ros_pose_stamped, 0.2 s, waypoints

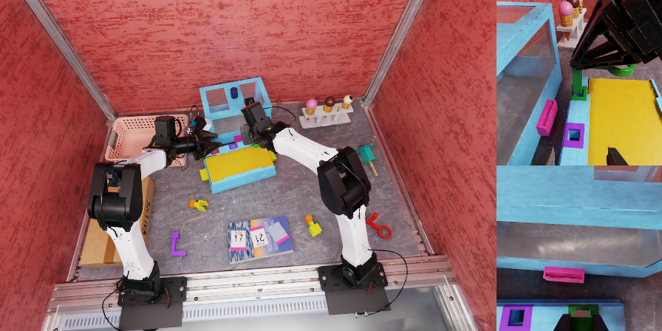R 498 -30 132, 70 18 -69, 25 -97 0, 13. L 456 97 139, 32 -90 -31, -94 -33 -1, 34. Camera -119 4 887, 53 -1 -85, -6 -100 -2
right_pose: {position: {x: 0.4979, y: -0.0302, z: 0.1319}, orientation: {x: -0.913, y: -0.114, z: -0.389, w: 0.049}}
right_gripper: {position: 0.0130}
left_pose: {position: {x: 0.4556, y: 0.0969, z: 0.1390}, orientation: {x: 0.658, y: -0.472, z: 0.481, w: 0.336}}
left_gripper: {position: 0.0345}

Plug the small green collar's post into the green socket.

right_pose: {position: {x: 0.4962, y: -0.0311, z: 0.1299}, orientation: {x: -0.914, y: -0.114, z: -0.386, w: 0.052}}
right_gripper: {position: 0.0000}
left_pose: {position: {x: 0.4556, y: 0.0969, z: 0.1392}, orientation: {x: 0.660, y: -0.472, z: 0.480, w: 0.334}}
left_gripper: {position: 0.0356}
